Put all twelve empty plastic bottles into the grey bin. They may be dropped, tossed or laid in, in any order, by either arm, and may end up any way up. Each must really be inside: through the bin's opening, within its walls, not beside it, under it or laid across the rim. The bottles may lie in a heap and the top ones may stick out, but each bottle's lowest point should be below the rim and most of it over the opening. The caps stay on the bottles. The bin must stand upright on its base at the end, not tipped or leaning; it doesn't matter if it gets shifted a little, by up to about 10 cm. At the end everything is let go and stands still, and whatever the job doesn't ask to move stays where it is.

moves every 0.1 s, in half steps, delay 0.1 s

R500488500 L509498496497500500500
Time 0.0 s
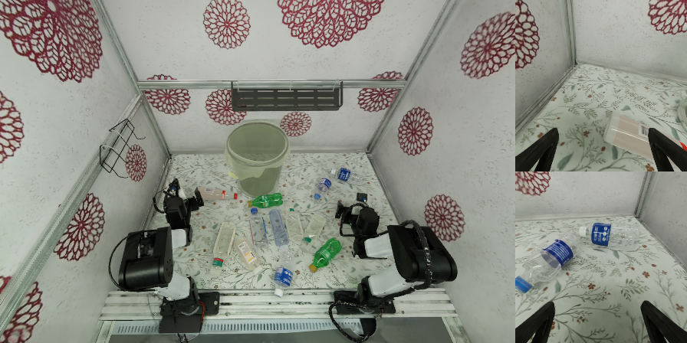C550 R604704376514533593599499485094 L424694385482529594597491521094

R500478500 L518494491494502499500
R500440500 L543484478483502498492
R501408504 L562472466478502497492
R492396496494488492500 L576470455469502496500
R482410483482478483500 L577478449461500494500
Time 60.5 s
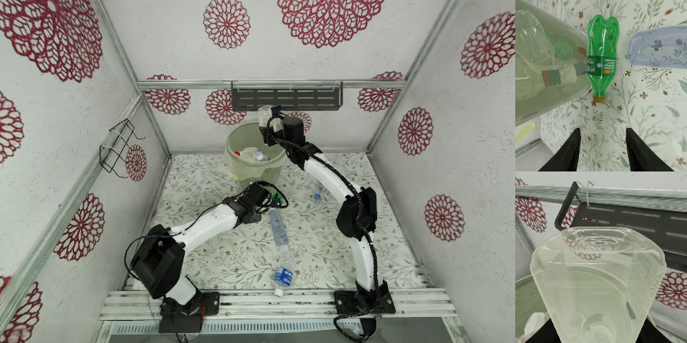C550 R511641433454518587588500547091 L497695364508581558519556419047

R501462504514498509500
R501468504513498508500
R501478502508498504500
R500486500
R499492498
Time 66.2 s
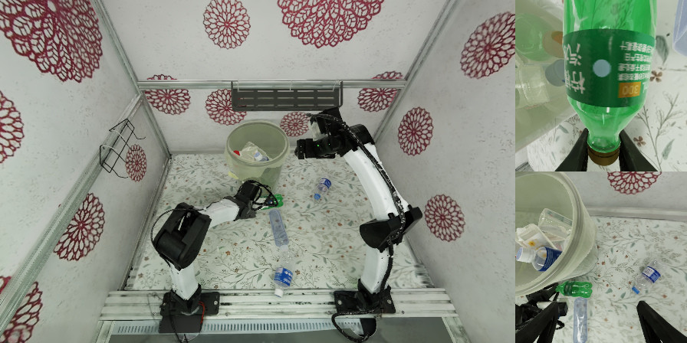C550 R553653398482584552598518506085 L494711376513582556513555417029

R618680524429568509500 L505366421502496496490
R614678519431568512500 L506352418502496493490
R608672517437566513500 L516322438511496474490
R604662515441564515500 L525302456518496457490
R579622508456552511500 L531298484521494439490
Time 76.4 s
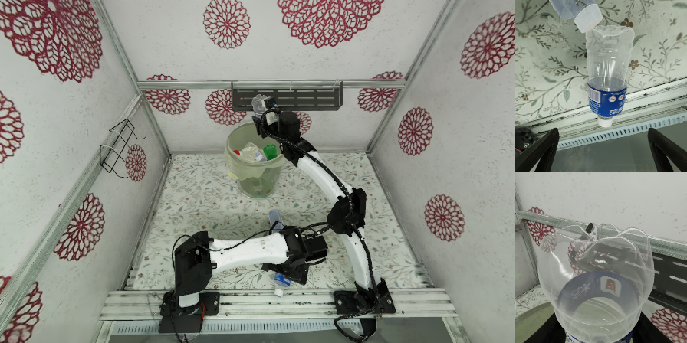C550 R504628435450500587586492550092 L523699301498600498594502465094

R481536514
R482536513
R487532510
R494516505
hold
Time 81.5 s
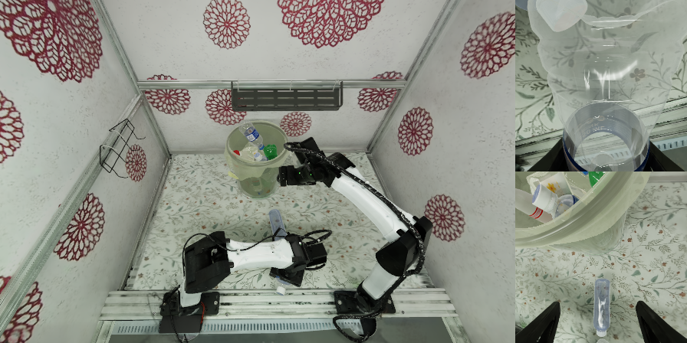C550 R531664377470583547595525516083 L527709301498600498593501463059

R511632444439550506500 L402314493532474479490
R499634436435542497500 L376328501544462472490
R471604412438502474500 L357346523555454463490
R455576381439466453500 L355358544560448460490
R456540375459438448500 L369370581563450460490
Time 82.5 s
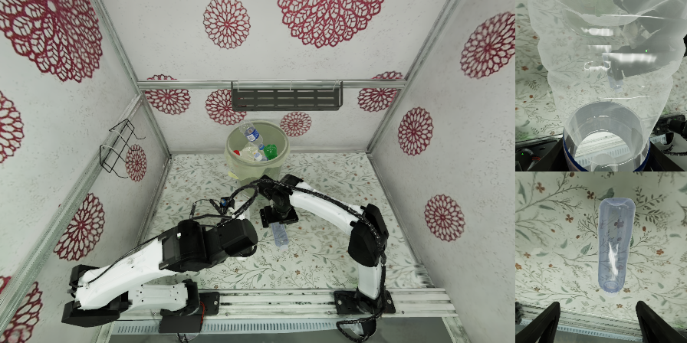C550 R521698346496600501598503518083 L488651322527578556596473492059

R521510512501498492500 L493366673568508494490
R519508508500498490500 L509366671568516497490
R522508506500500490500 L524370675568522501490
R522508506500500490500 L531370677570526503490
R520508503498500491500 L539372681572528503490
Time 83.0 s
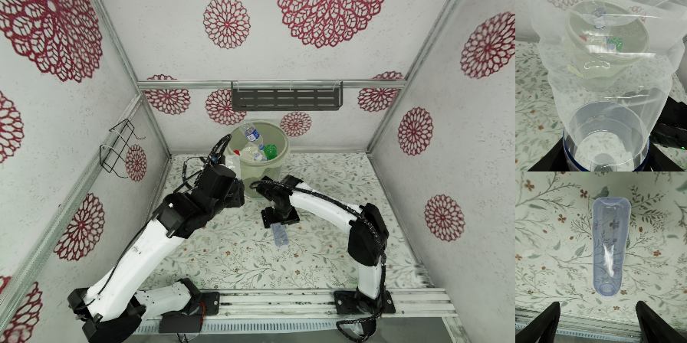C550 R521699348497600502598503519083 L484638353524562575597479486059

R516508501497500492500 L542372682574528502490
R510506497496500495500 L546382674574528502490
R506502495 L544388665574526502490
R502498496 L541406644570522503490
L538418627566520501490
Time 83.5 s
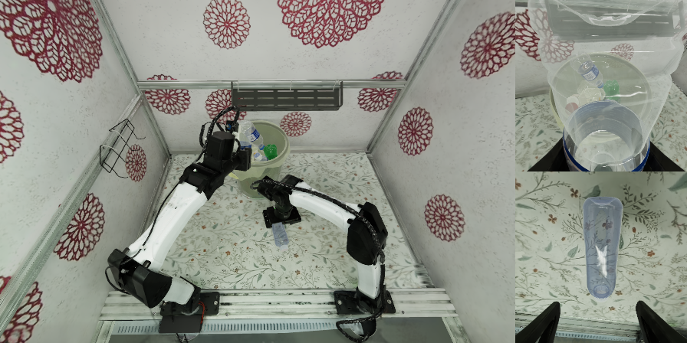C550 R523700348500600501598500519083 L492634391532542585594494468059

L532440599558516497490
L525458579551512494490
L514470552541508492490
L508484534531504492490
L501472522527502492490
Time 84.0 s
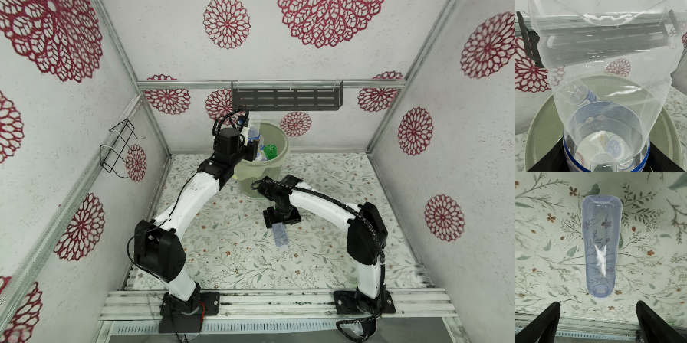C550 R524700348500600501598499519083 L497640406538531587592501460059

L497456512526500491490
L494444509523500490536
L493446508521500492536
L492450506520500493530
L492454506520498493500
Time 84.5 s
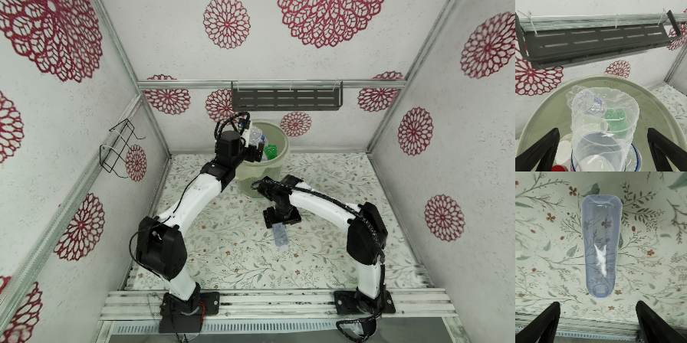C550 R524700348500600501598499519083 L498640407539527588591502459093

L492458503515498494500
L496468501511500494500
L496478498508500497500
L496484498
L496490495
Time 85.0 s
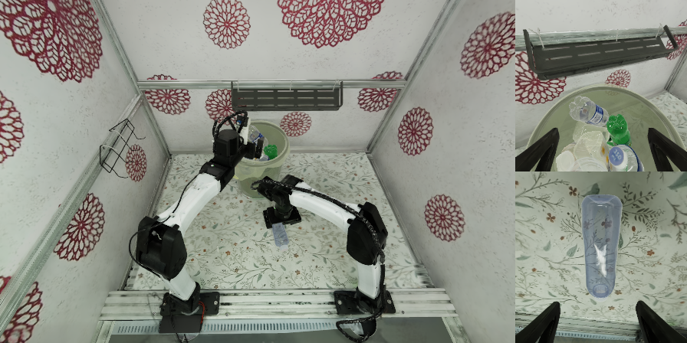C550 R524700348500600501598499519083 L497635408539520590592502460093

L498494494
L498496494
L499496496
hold
hold
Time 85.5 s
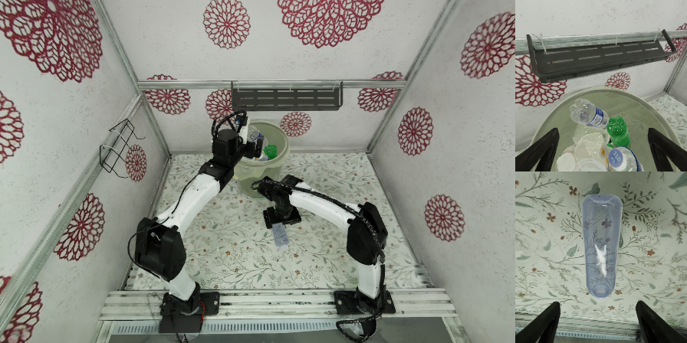C550 R524700348500600501598500519083 L497634408539518590592502460093

L500504500
L500504500
L500504500
L500504500
L500504500
L500504500
L500504500
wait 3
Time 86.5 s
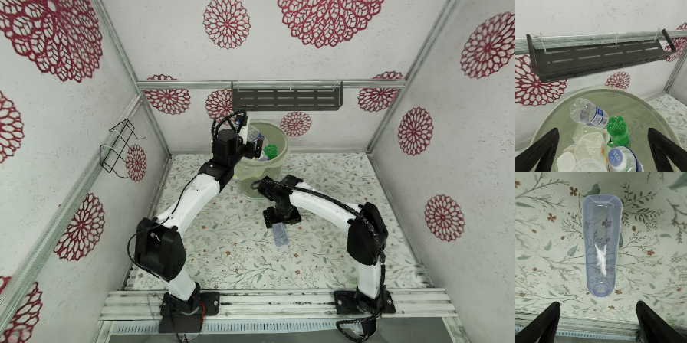C550 R524700348500600501598500519083 L497634408539519590592502460093

hold
R504532502 L496490491
R510564503500502500500 L492480479
R508584504 L479450448
R498584511 L465424421500500500500
R488572517505502504500 L462414406490500503500
R486570518 L462420406479500508500
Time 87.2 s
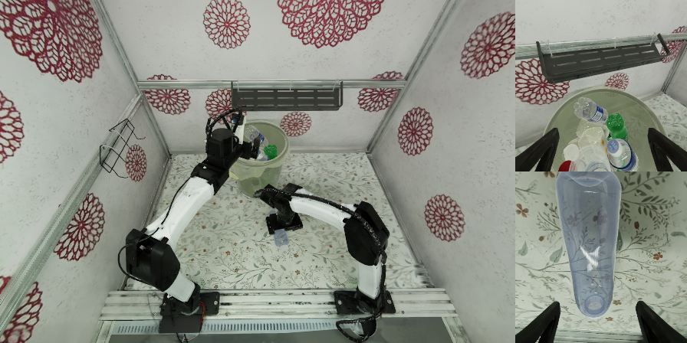C550 R526712346501600500598499518083 L493624397539519590592502460093

R488564514 L476456438464500515500
R493562510 L488502461450500520500
R498548507 L498550484438500524500
R498536504 L508586501432500526500
R500528503 L510596503440500523500
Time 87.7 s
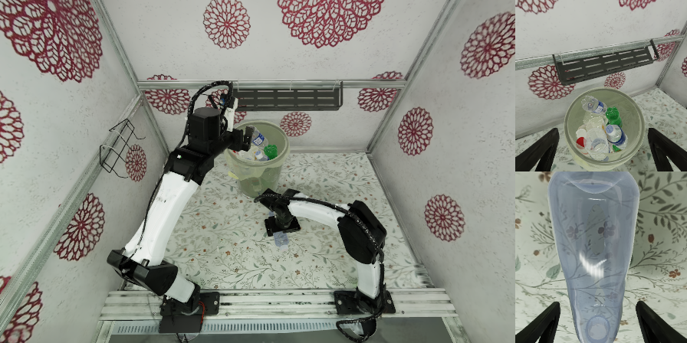C550 R525717348499600502598501519083 L489610389537533587592503460093

R501526502 L506584498450500517500
R503526500496502495500 L500558490467500510500
R504526499496502495500 L502532493481500504500
R504522499496502495500 L506522495488500501500
R504514499 L508512501493500500500
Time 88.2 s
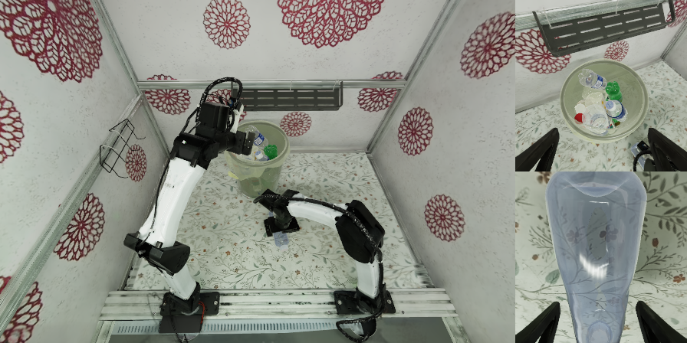C550 R525719348499600502598501518083 L489620389533555577591502459093

R503506500 L509508506
L509504508
L507508510
L505508506
L504504502
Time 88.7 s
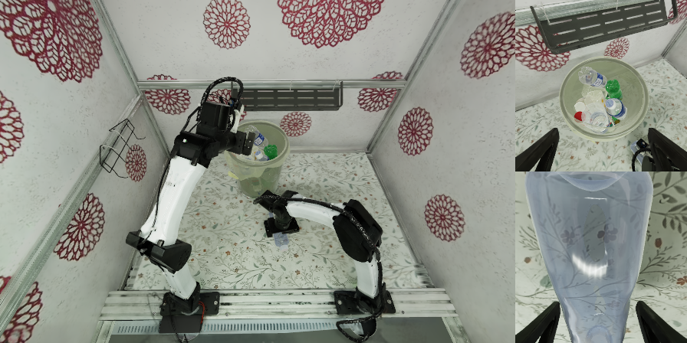C550 R525721348500600501598500518083 L489621389533557576591502459093

hold
L502496499
hold
hold
hold
R500500500500500500460 L488510491498498501500
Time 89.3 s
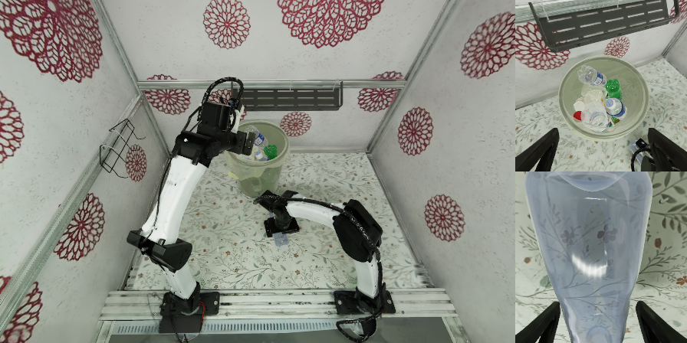C550 R525721348500600501598500518083 L489621389532557575592501460093

R500500500500500500460 L474522482496494501500
R500500500500500500460 L436552455490484503500
R500500500500500500460 L402562433488476501500
R500480500500500500460 L373566418491470502500
R500462500500500500460 L361564419496464501500
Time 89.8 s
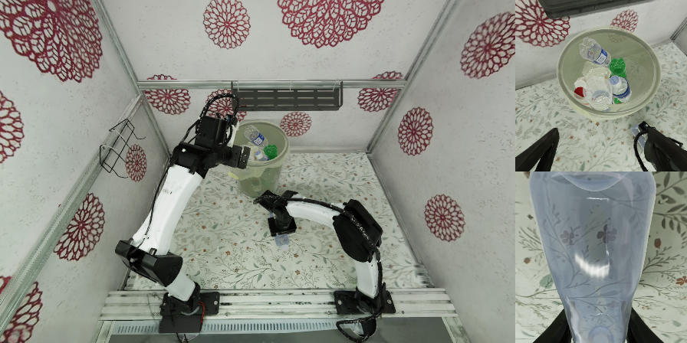C550 R525721348500600501598500518051 L481635381527567569593499464093

R500408500 L364574422497464502500
R497356502 L367584427494462505500
R498312504511498504490 L371588429494464505500
R509292498518496507490 L375588431494464505500
R526286495536492508490 L403566445496472505500
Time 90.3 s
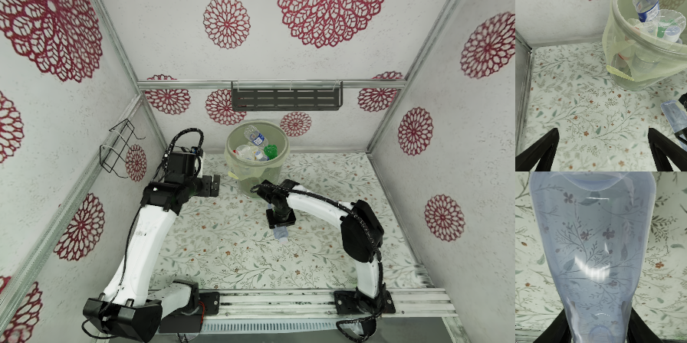C550 R522700351498600505598501517051 L452654362507573567600499491093

R533288498553488510490 L430546460499480506500
R532294513571486514490 L465520484504492505500
R526296531582482519490 L480512493504498505500
R512300559584480519490 L489504498
R497302585587478522490 L490502500
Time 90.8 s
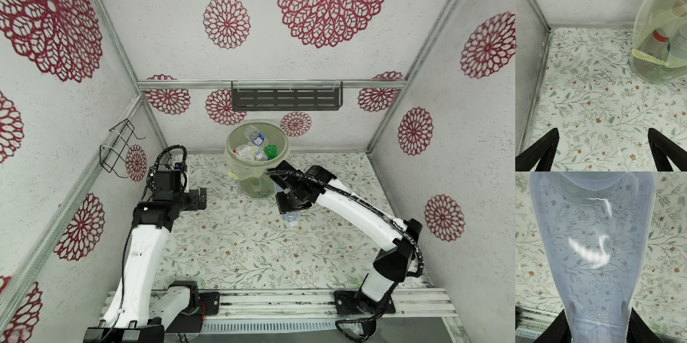C550 R529663354488591540597502523051 L444660357501574567600499499093

R483304608585476523490 L492502499
R482306619585476523490 L492504499
R480304630582476523490 L493504498
R471302632584476525490 L496502498
R459314641582474523490
